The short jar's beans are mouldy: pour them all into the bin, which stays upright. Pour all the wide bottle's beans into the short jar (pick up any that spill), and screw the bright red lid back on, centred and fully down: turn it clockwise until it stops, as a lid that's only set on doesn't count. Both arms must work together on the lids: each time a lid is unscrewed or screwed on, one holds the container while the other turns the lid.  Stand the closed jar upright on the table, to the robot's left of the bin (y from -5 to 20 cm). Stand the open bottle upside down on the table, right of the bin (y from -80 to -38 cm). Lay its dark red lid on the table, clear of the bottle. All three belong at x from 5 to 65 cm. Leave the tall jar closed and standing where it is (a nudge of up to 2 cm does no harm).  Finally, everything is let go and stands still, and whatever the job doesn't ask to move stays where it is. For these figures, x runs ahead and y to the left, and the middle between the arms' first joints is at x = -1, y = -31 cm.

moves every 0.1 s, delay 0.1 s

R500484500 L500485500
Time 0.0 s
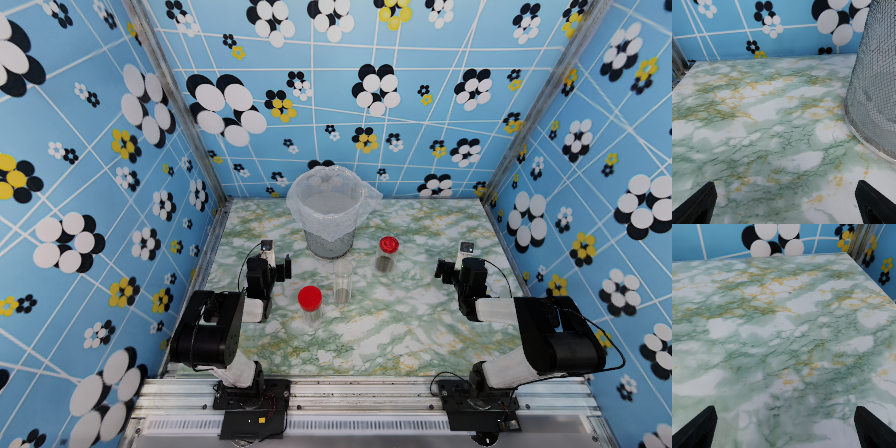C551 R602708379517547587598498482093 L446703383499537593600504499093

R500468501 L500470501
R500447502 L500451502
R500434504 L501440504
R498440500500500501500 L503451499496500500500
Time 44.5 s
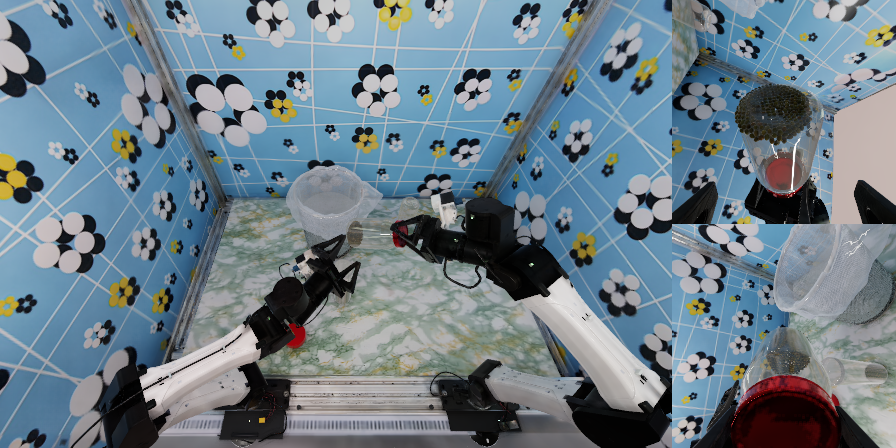C551 R535629350426539555552585510062 L508638345564489576461410521092

R498498501
R499501501
R500503501
R500503501
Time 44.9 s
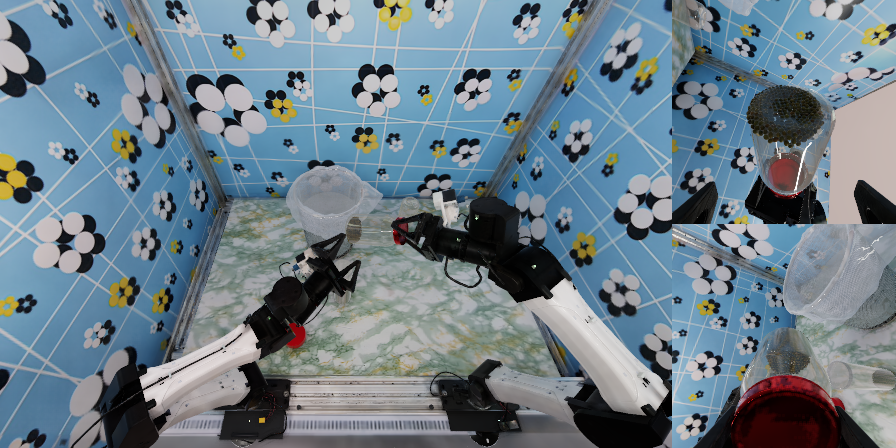C551 R534627350425536556550585513062 L508637345564488576460411520092

R500503501
R500503501
R500503501
R500503501
R500503501
R500502501
hold
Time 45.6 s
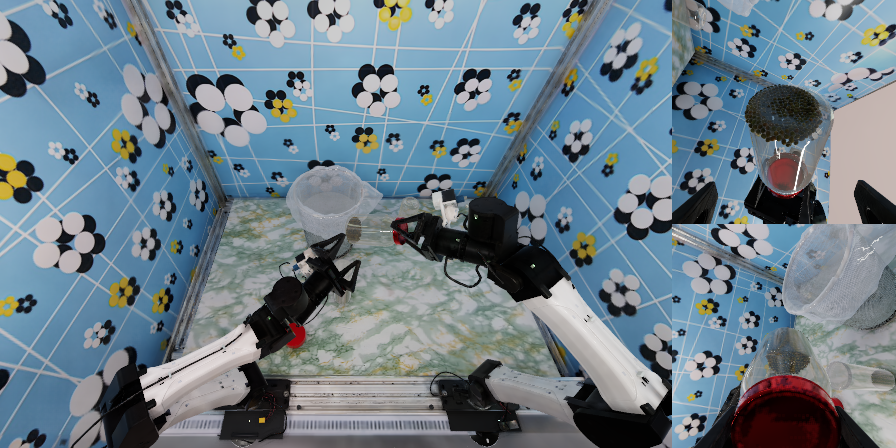C551 R534628350425536556551585513062 L508637345564488576460411520092

hold
hold
hold
hold
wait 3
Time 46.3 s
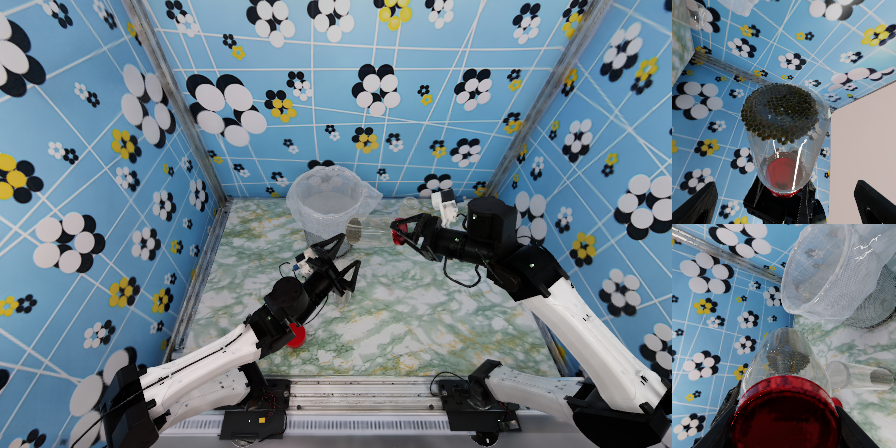C551 R534628350425537555551585513062 L508637345564488576460411520092

L507498508
L513496516
L518493523
L519494524
L514495515
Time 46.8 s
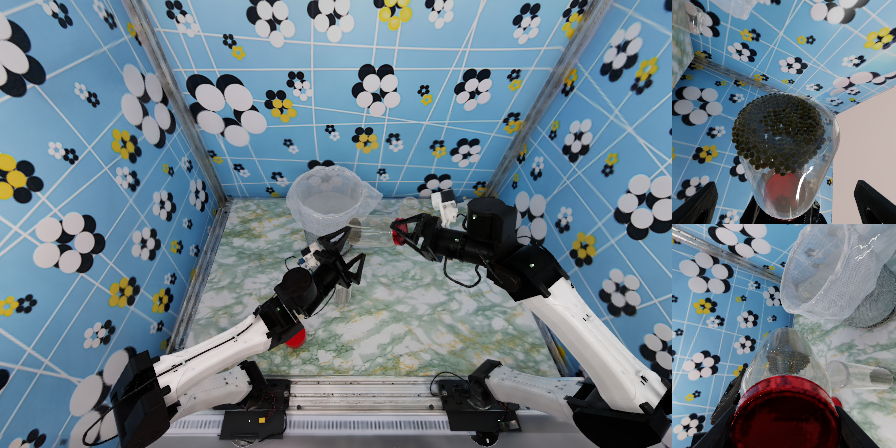C551 R534628350425537555551585513062 L512638351562491578461410520092

L511490511502502498500
L510489510503502498500
L511492512502502499500
L511496510
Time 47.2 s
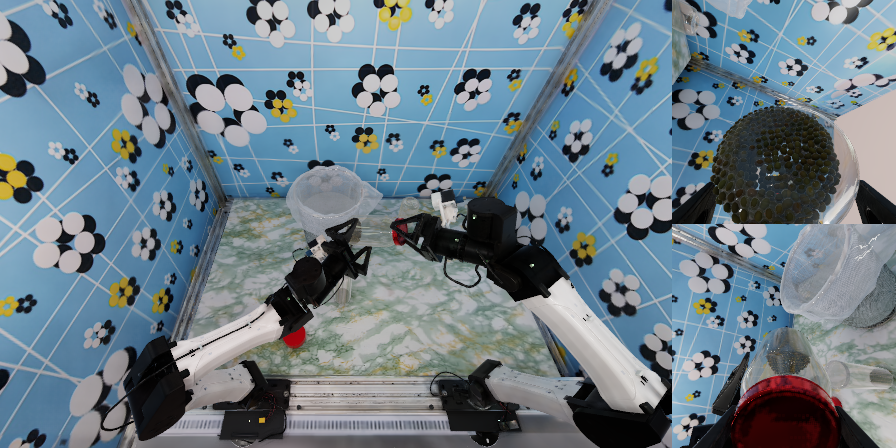C551 R534628350425537555551585513062 L516636356562490578460410520092

L509497507
L508496506
L507496506
L507497506
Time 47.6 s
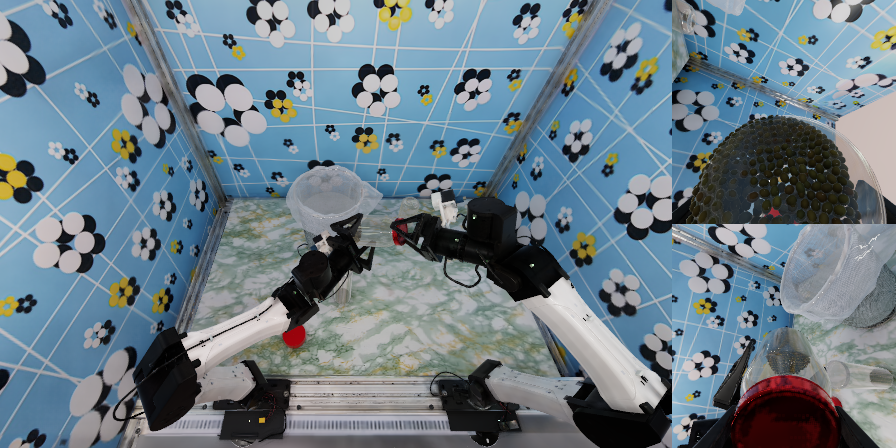C551 R534628350425537555551585513062 L519636359562490578461410520092

L507497506
L506497505
L503498503
L502498501
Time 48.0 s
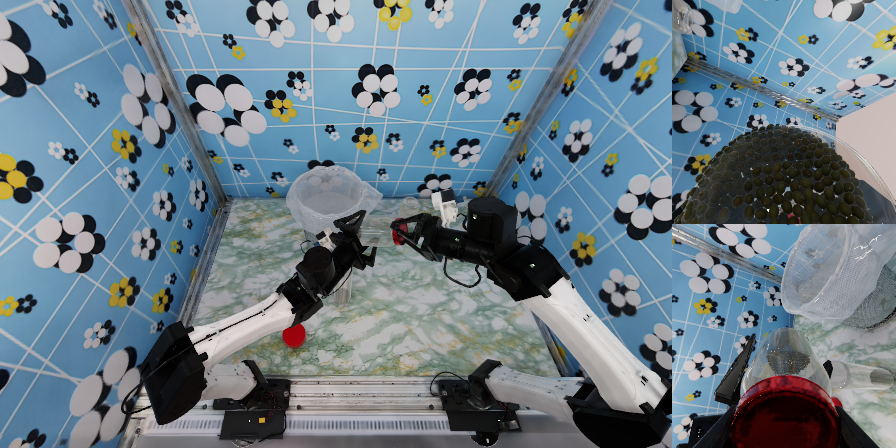C551 R534628350425537555551585513062 L521635361562490578461410520092

hold
L502499499
L502499499
L501499500501502499460
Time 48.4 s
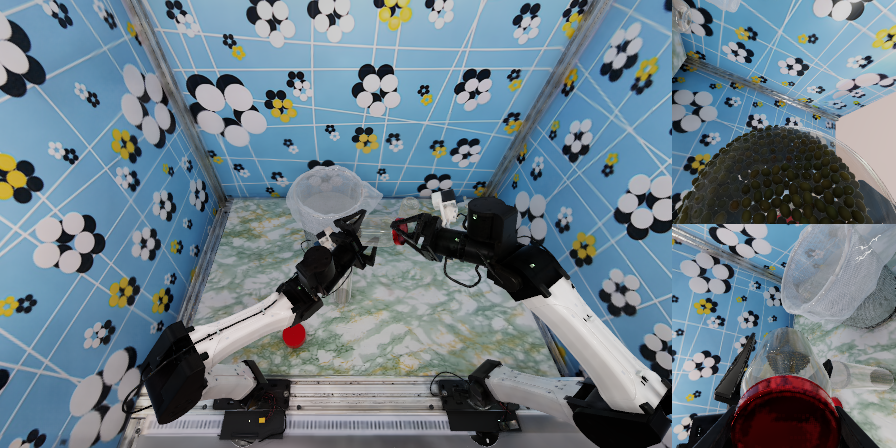C551 R534628350425537555551585513062 L521635361562489577461410520092

L501500500501501500460
L500500500500501500460
L500501500500500500460
L500501500500500500460
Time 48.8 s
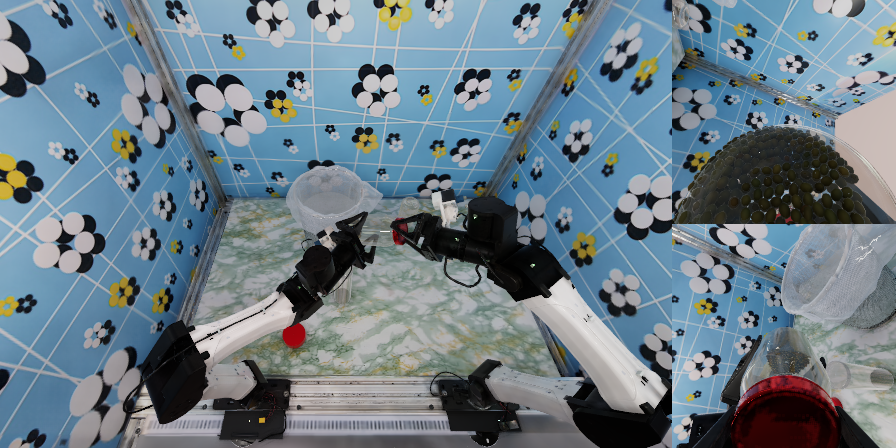C551 R534628350425537555551585513062 L521635361563489577460410520074

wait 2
R500501500506497497490
R500500500512494494490
R500500499518491491490
R499501498521489490490
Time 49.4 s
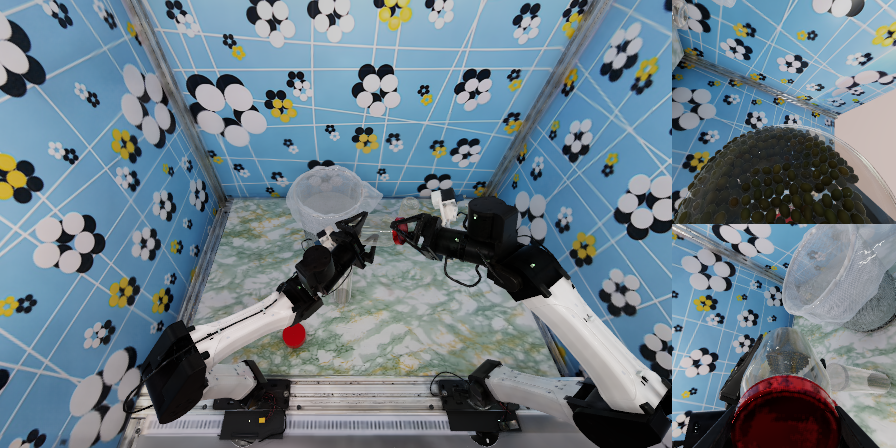C551 R534627350425536555553582519062 L521634361563488577460410519074

R499502498523488489490 L500502500
R499502498523487489490 L500502499
R499502498524487488490 L500502500
R499502497524487488490 L500502500
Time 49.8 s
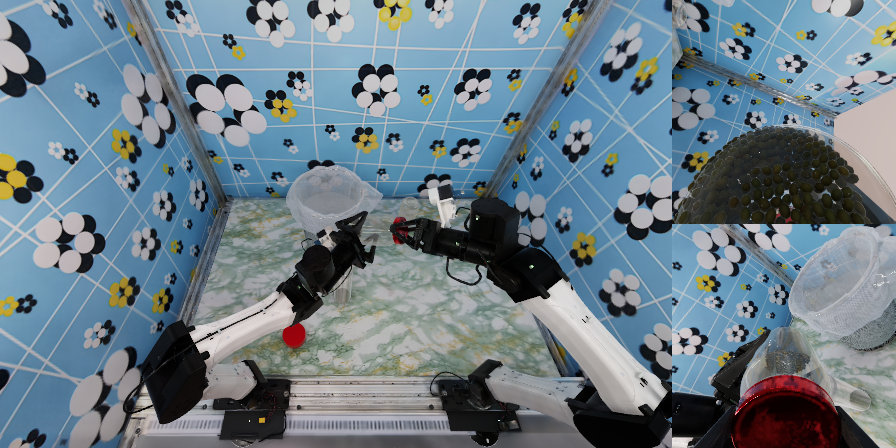C551 R534627350422533554558571540062 L521634361563488577460410519074

R499502497524487488490 L500502499
R499502497524487489490 L500502500
R499502498524487489490 L500502500
R499502497524487489490 L500502499
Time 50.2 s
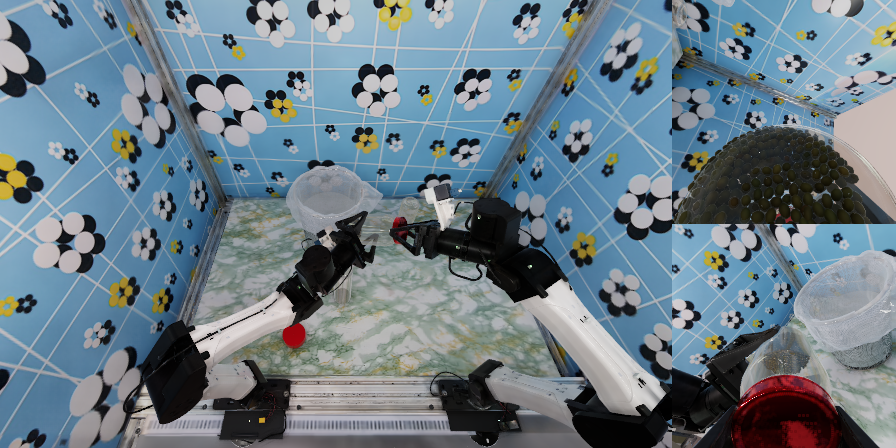C551 R534627350420530552559553561062 L521634361563488577460411519074

R499502497524487489490 L500502499
R499502497524487489490 L500502500
R499502497524487489490 L500502500
R498503498524487488490 L500502500
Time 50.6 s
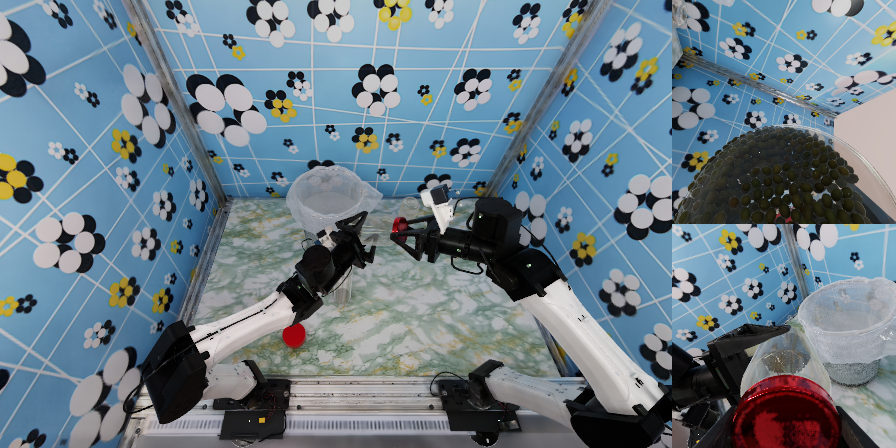C551 R534627350417528548555532577062 L521634361563488576460411519074

R498503498525486489490 L500502500
R498503499524486489490 L499503501
R498503498524486489490 L499503501
R497503499524487489490 L499502501
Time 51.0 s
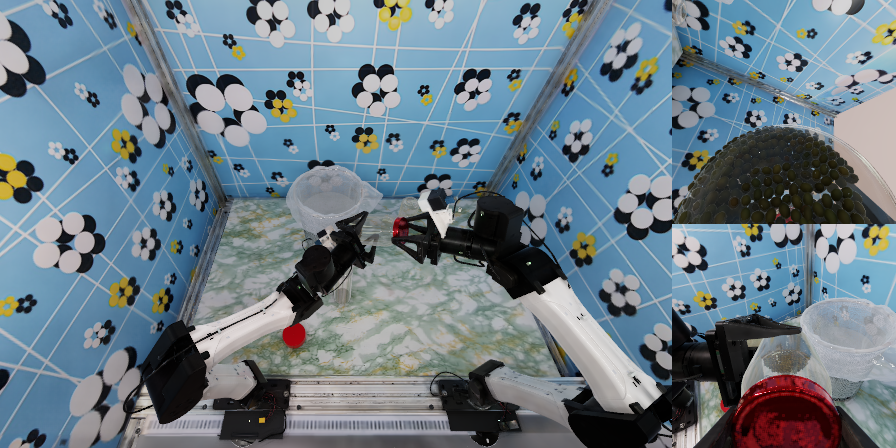C551 R534626349414527544547507588062 L521634361564488576460411519074

R497503498523487489490 L500502500
R497503498523486489490
R498502498517489492490
R498501497510493495490
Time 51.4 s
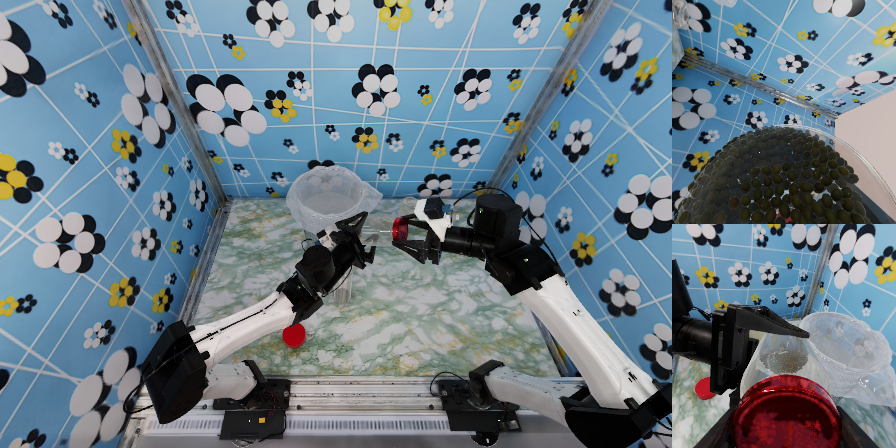C551 R534627350412526541537482591062 L521635361563489577460410520074

R502500495504495497490
R505498493501497499490
R510496490
R514494488
